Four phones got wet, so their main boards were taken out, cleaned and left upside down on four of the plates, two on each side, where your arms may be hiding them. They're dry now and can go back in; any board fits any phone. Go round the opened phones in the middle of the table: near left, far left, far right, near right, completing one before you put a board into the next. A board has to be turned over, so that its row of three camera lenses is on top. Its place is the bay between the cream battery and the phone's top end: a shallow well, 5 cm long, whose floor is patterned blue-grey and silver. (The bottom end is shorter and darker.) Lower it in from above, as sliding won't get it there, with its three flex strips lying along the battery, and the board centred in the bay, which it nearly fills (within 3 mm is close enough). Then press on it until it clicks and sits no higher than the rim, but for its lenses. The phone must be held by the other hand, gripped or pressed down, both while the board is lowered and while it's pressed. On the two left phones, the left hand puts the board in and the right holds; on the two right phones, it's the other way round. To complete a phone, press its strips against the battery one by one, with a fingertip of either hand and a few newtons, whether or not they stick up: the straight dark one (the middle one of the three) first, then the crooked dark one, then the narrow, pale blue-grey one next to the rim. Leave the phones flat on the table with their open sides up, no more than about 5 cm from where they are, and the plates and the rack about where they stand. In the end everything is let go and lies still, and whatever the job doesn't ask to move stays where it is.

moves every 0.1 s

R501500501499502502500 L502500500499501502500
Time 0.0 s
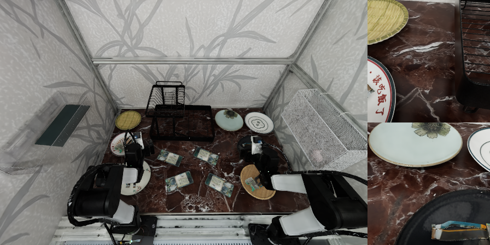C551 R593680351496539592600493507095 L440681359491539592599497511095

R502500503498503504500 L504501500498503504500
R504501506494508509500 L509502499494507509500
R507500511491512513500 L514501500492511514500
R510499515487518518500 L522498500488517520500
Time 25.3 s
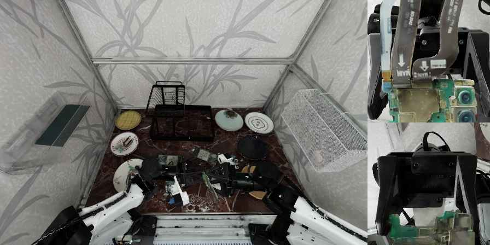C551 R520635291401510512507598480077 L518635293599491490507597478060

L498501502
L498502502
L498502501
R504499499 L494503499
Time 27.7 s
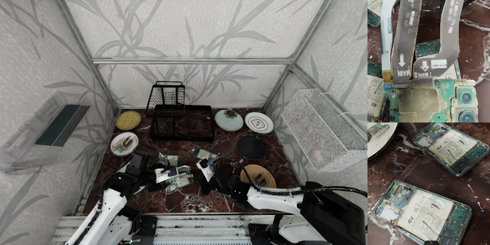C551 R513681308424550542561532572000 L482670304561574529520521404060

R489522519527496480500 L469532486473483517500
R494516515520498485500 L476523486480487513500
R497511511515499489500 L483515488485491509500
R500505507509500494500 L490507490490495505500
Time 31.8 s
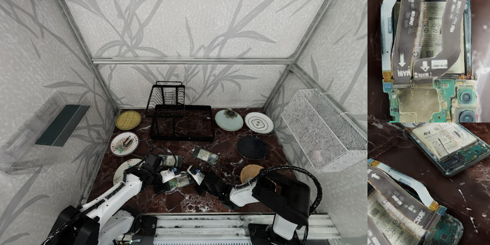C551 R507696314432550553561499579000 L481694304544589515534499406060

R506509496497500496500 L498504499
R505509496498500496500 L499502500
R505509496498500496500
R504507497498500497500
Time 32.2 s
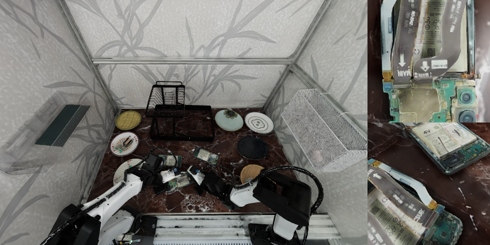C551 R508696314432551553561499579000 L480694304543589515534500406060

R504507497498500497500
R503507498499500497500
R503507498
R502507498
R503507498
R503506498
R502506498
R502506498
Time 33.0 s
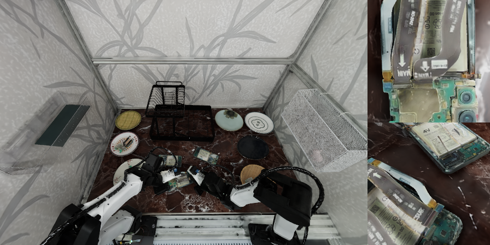C551 R508696314432551553561499579000 L480695304543589515534500406060

R502506498
R502506498
R502506498
R502506498
R502506498
R502506498
R502506498
R502505499
R502505498
R502505498
R502506498 L500503499
R502505498 L500506498
R502505498 L500506498
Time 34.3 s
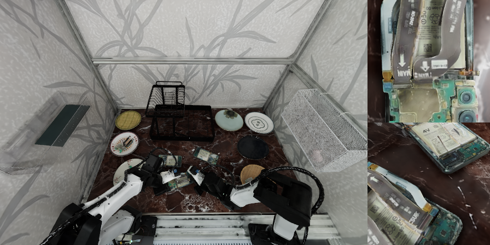C551 R508696314433551553562499579000 L480696303542590513534498406060

R502506498 L501506501
R502505498 L503505504
R502505498 L503504503
R502505498 L502503502
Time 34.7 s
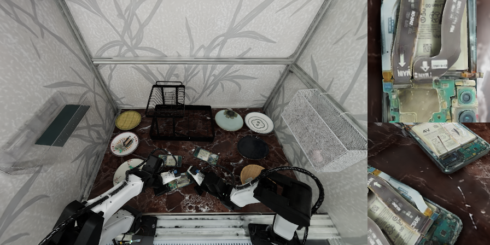C551 R508696314433551553562499579000 L480697304542589514533499406060

R502505498
R502505498
R502505498
R502505498
R502505498
R502505498
R502505498
R502505498
R502505498
R502506498
R502505498
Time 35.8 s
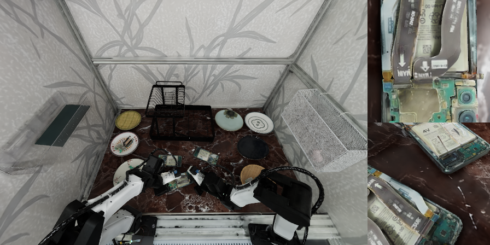C551 R508696314433551553562499579000 L480698304543589514533499406060

R502506498 L500500500500500500514
R502505498 L500500500500500500513
R502505498 L499500501501500501509
R502506498 L496501504
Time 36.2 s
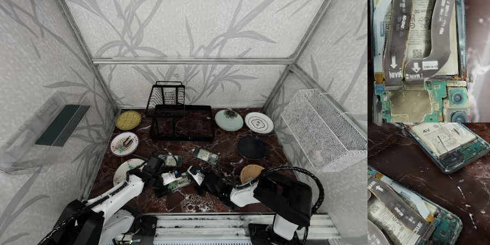C551 R508696314433551553562499579000 L481698302544589512531497405071

R502505498 L496500504
R502505498 L497500504
R502505498 L494493503501496502500
R502505498 L492485502500493503500
R502505498 L493484502498484505500
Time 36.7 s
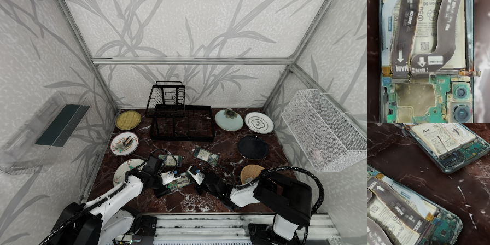C551 R508696314433551553562499579000 L479697303541590516536500407072

R502506498 L499483501495477506500
R502505498 L505486501492472506500
R502506498 L507488501490469507500
R502505498 L507492502488470509460
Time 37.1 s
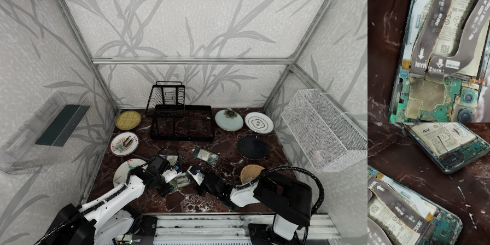C551 R508696314433551553562499579000 L480694304531593519553500415072

R502505498 L506496502487472512460
R502506498 L506498501486475514460
R502505498 L506498499485478515467
R502505498 L505499498486481514477
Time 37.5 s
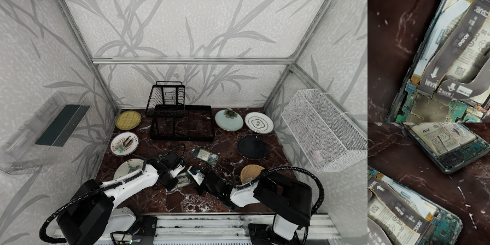C551 R508696314433551553562499579000 L483695306511599511573499432001

R502505498 L504500496486484513500
R502505498 L502502493489488510500
R502505498 L500504492491491508500
R502505498 L499501491494495504500
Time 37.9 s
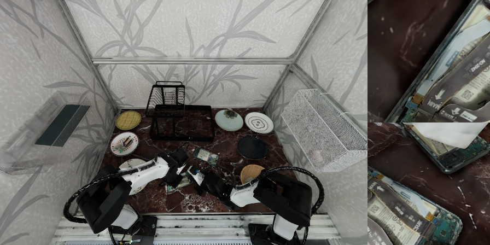C551 R508696314433551553562499579000 L485698307501600505581502441000

R502505498 L499499492495497503500
R502505498 L500502492495498502500
R502505498 L500506492495499501500
R502505498 L497509488494500503500
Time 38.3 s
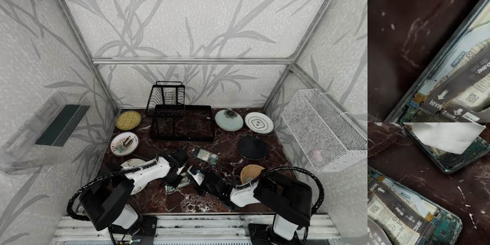C551 R508696314433551553562499579000 L484699307500600504582502443000

R502505498 L492512484492500504500
R502505498 L490514481491500506500
R502505499 L488516479490500506500
R502505498 L489515481490500506500
R502506498 L490514482491500505500
R502505498 L495501487493500503500
R502505498 L500488492496500500500
R502505498 L501489493496500500500
R502505498 L501490493496500500500
R502506498 L502490494497500500500
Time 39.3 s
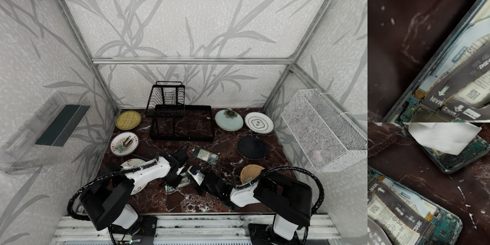C551 R508696314433551553562499579000 L484699306499600503582503443000

R502505498 L503490495
R502505498 L503490495
R502505498 L504491496
R502505498 L503492496
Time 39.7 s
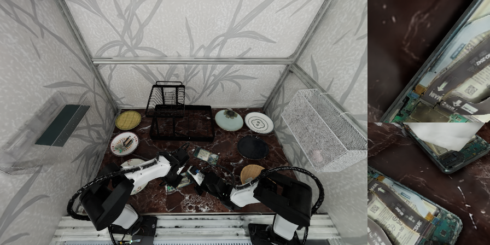C551 R508696314433551553562499579000 L484697306498600502582503443000

R502505498 L502495496
R502506498 L501497497
R502505498 L502498498
R502505498 L502499499
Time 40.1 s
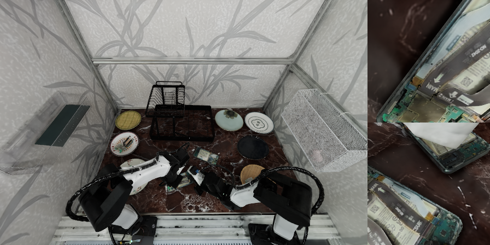C551 R508696314433551553562499579000 L484696305498600501582502443000

R502505498 L502499500
R502506498
R502505498
R502505498
R494485505503500505500
R486465511508500512500
R489454508508500512500
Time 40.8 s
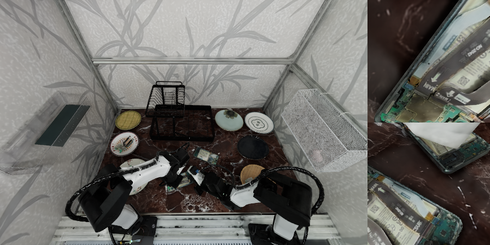C551 R508696314433551553562499579000 L484696305499600500582501443000

R492444506508500511500
R492445506508500512500
R487447509509500513500
R485445511509501515500
